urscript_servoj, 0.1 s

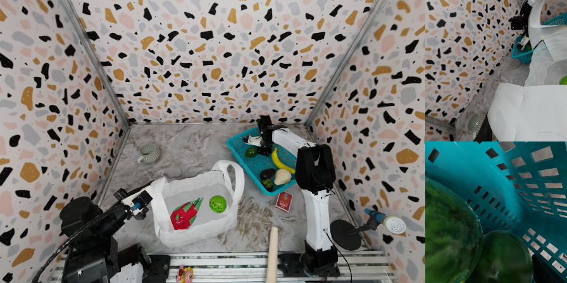R joints 12 134 108 -43 15 -62, 531 -240 39, 38 -18 -91, 86 -29 42, 73. L joints 24 20 39 -38 56 52, 185 235 302, 82 -54 -17, -53 -61 -59, 7. Camera -54 60 794, 64 -2 -77, -1 -100 1
servoj([0.2019, 2.3469, 1.8774, -0.7420, 0.2553, -1.0761]) # right
rq_move(77) # right
servoj([0.4213, 0.3416, 0.6722, -0.6584, 0.9758, 0.9086]) # left
rq_move(238) # left

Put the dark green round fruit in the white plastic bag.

servoj([0.2027, 2.3492, 1.8697, -0.7368, 0.2636, -1.0779]) # right
rq_move(76) # right
rq_move(255) # left
